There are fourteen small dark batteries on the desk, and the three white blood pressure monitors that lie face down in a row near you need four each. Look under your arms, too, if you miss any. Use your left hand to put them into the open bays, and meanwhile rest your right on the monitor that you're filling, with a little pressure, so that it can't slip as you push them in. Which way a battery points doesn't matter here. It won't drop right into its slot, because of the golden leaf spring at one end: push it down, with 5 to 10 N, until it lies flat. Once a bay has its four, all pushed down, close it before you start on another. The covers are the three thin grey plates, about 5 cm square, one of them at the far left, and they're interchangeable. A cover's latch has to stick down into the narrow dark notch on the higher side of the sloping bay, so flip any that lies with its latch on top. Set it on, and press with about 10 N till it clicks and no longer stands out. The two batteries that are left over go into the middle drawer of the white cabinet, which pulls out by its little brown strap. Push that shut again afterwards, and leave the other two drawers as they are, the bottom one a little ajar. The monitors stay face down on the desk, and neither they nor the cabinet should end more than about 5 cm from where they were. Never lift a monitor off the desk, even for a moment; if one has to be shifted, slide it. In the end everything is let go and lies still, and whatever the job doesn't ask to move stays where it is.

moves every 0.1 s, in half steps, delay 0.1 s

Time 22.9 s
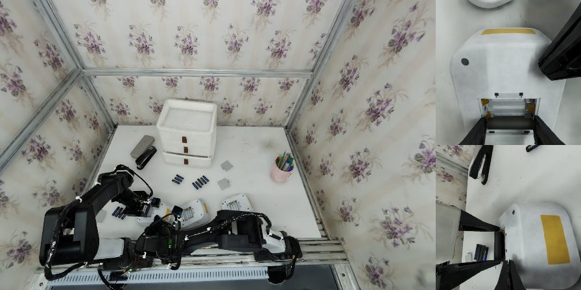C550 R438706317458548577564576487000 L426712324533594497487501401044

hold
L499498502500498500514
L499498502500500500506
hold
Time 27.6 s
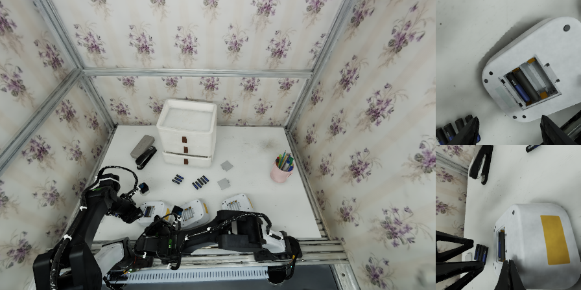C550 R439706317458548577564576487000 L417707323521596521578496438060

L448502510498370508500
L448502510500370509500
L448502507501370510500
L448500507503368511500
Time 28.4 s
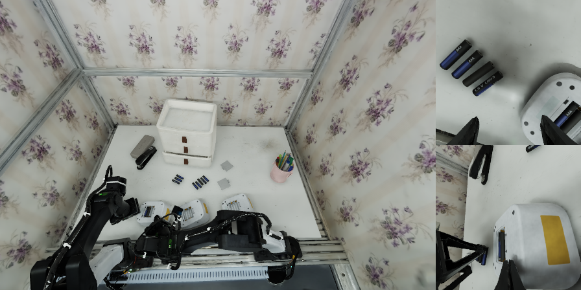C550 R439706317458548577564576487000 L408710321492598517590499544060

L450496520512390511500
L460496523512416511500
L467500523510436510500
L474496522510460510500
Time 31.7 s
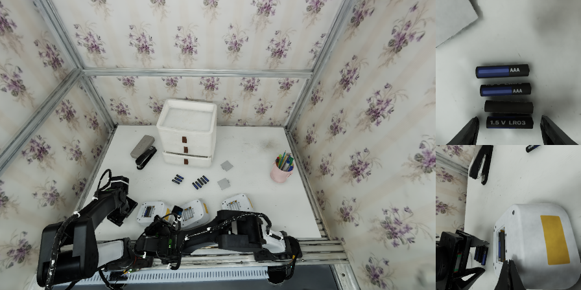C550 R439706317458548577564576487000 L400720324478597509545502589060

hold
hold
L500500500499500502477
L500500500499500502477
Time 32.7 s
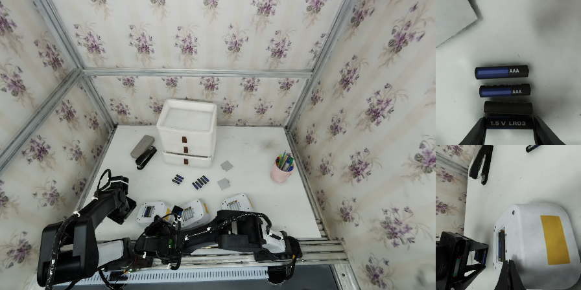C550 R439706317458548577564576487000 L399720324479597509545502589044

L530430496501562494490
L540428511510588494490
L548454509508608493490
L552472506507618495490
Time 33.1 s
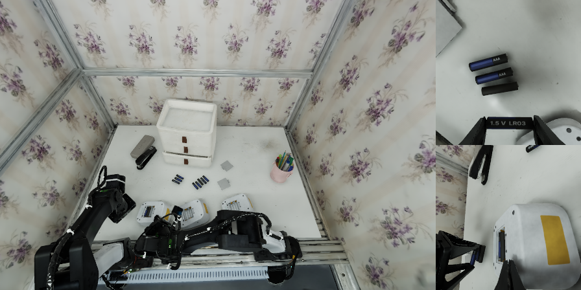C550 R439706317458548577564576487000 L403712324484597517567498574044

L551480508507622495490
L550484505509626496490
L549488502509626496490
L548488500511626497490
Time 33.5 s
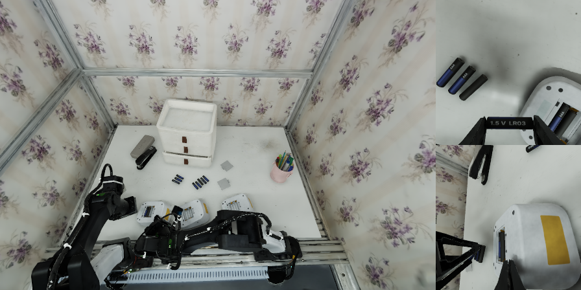C550 R439706317458548577564576487000 L408709324496597524594496533044

L548486500511628497490
L546484500512628495490
L545482502512628495490
L543476508516626493490
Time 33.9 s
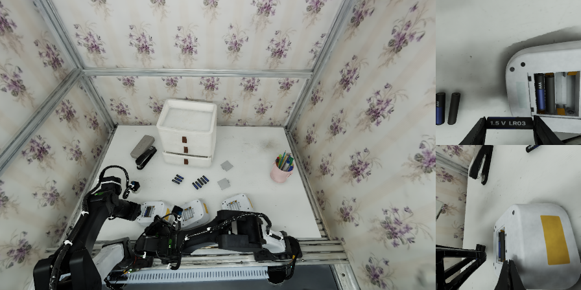C550 R439706317458548577564576487000 L414710322513597521594494468044

L545474509518628492490
L546476508517626491490
L549476507517626491490
L552476506517626491490
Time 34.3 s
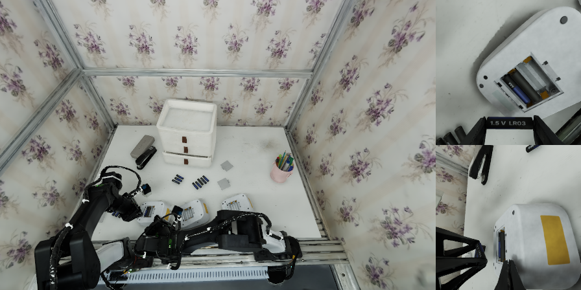C550 R439706317458548577564576487000 L418709323524596513566494425044

L552480506517616491490
L547484506515604490490
L538494501510580490490
L532500500508560491490
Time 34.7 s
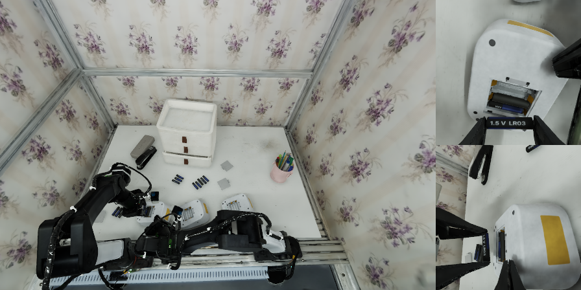C550 R439706317458548577564576487000 L424708324530596500509498400044

L523498499506536490490
L517492503505520491490
L513490505505510491490
L513488505503506490490
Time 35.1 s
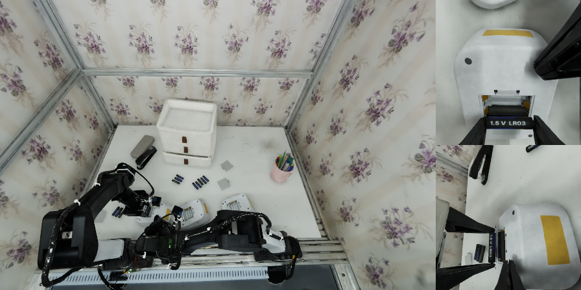C550 R439706317458548577564576487000 L426709323530595496490499401044

L513488505503504490490
L513488505502502492490
L514494508504502493490
L512502507503500495490
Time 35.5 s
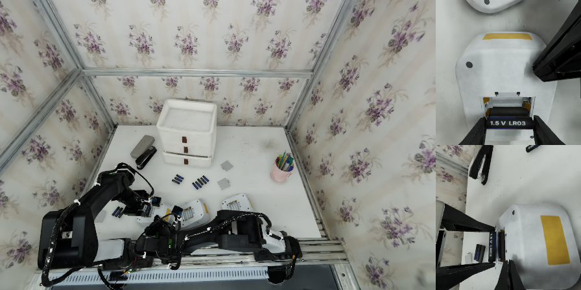C550 R439706317458548577564576487000 L427709324532595496488500401044

L511510501
L510514499
L506514494
L505512491
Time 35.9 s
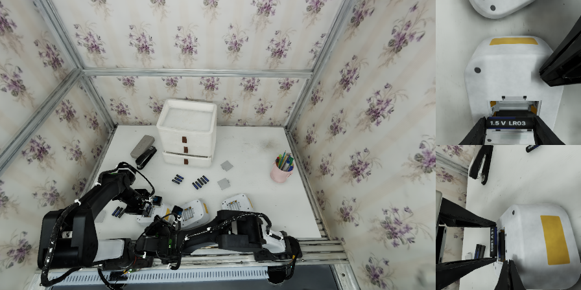C550 R439706317458548577564576487000 L428709325533594498486503401044

L503510490
L503510490494498499490
L503510490494498499490
L503508490494498499490
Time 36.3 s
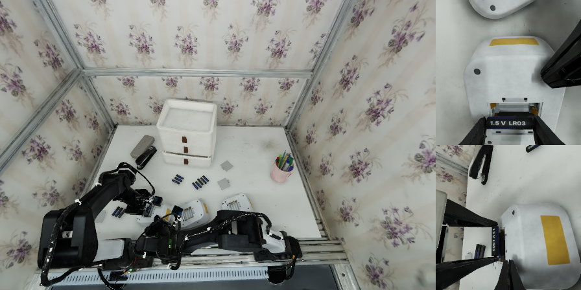C550 R439706317458548577564576487000 L428710325533594498486503401044

L502506492
L501504494
L500502496
hold
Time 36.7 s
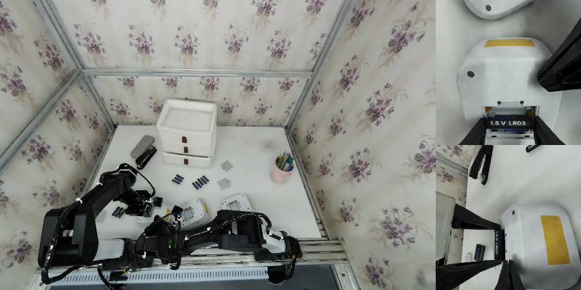C550 R439706317458548577564576487000 L428711324534594496487501401044

hold
hold
L500500500500500500514
L500500500500500500506
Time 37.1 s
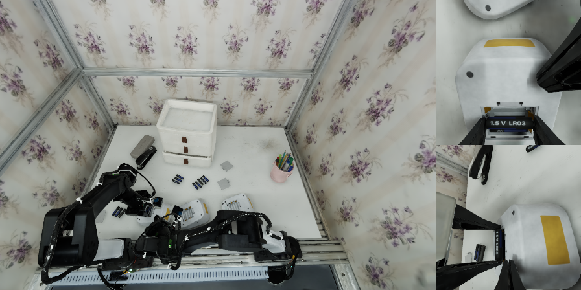C550 R439706317458548577564576487000 L429711324534594496487501401045

hold
hold
hold
hold
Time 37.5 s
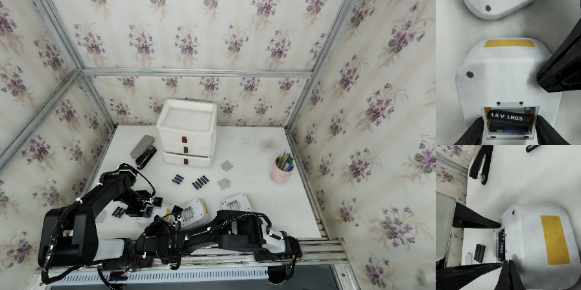C550 R439706317458548577564576487000 L429711324534594496487501401050

hold
L490482501
L483464502
L483464502
L488470505
L495484502503502502470
L498492503506502501470
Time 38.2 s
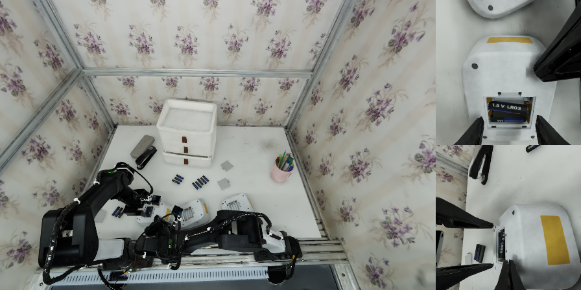C550 R439706317458548577564576487000 L427708324534594495488499401043

L501500503506502501484
L504508497503502502500
L502508497
hold
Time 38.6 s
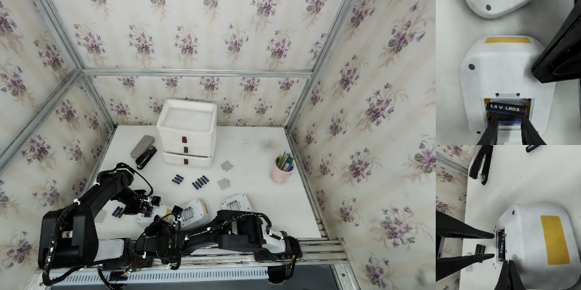C550 R439706317458548577564576487000 L427709323534594495488499401021

L497498505
L497496505
L498496503
L498496503
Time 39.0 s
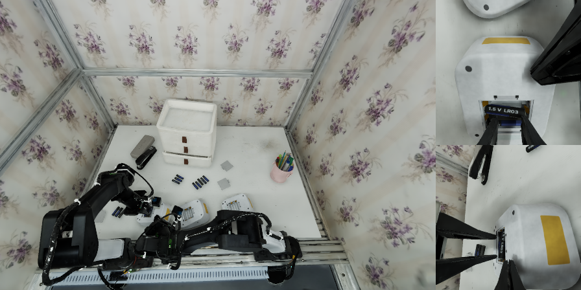C550 R439706317458548577564576487000 L427709323534594495488500401021

L500502504
L502510505
L503516502
L505520496
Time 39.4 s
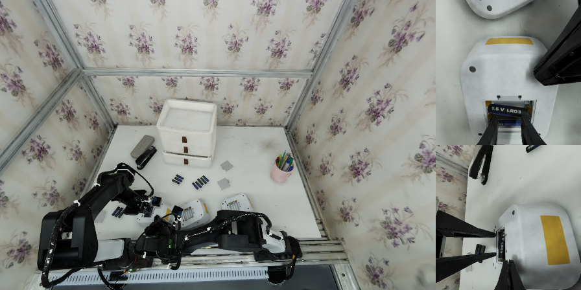C550 R439706317458548577564576487000 L428709324534594497487502401021

L503522490496500500500
L503522486493500501500
L503522486493500501500
L502520488493500501500
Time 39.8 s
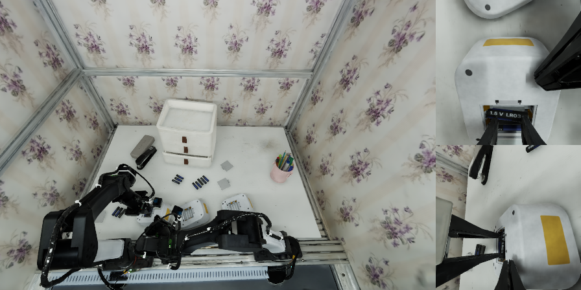C550 R439706317458548577564576487000 L428711324534594498488502401021

L502516488493500501500
L500512491493500501500
L500510491493500501500
L500510491493500501500
L500510491493500501500
L500510491493500501500
L498492499497500501500
L498474508501500498500
L487456511501482498500
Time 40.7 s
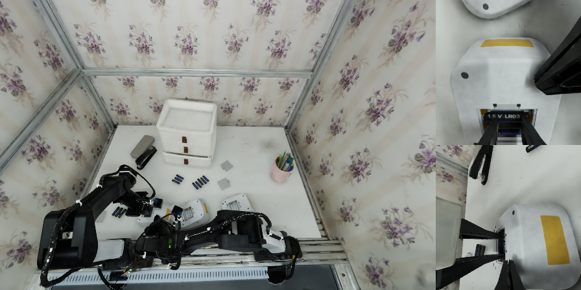C550 R439706317458548577564576487000 L429711323534594497488501401021

L475440516503464499500
L458448522504432500540
L447464521502410501540
L443486516497394501522
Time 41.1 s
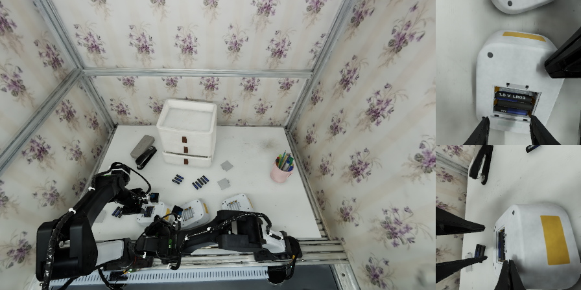C550 R439706317458548577564576487000 L424705326533594507508504400049

L443502512494388499500
L441510511493382501500
L439508514495380502500
L437506518496378503500
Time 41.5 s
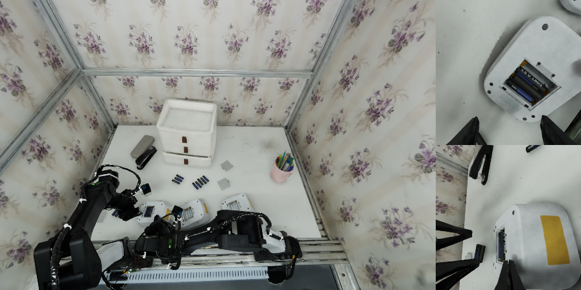C550 R439706317458548577564576487000 L417706325527595519558500419060

L436504517498376503500
L436506517498374503500
L434504516500374504500
L431504516500372504500
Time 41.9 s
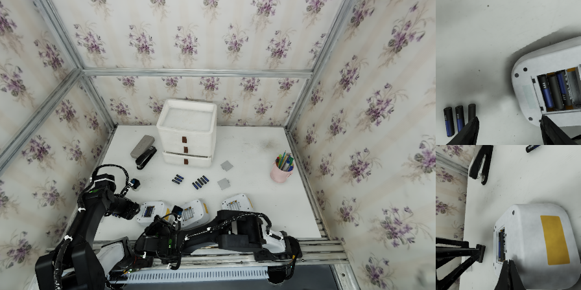C550 R439706317458548577564576487000 L411708326513596526593497464060

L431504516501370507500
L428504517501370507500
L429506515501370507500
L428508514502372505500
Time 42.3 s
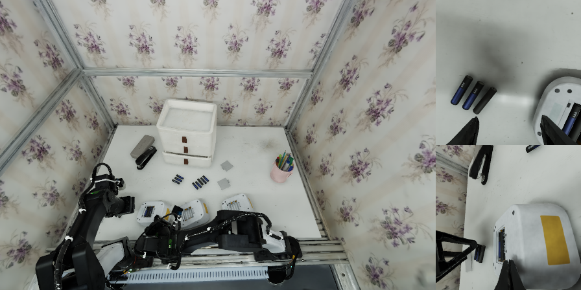C550 R439706317458548577564576487000 L403709326496597524597498524060

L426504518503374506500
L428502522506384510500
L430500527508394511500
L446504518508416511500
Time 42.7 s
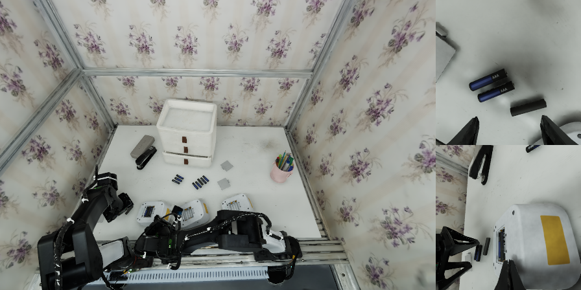C550 R439706317458548577564576487000 L397714326486598512569501572060

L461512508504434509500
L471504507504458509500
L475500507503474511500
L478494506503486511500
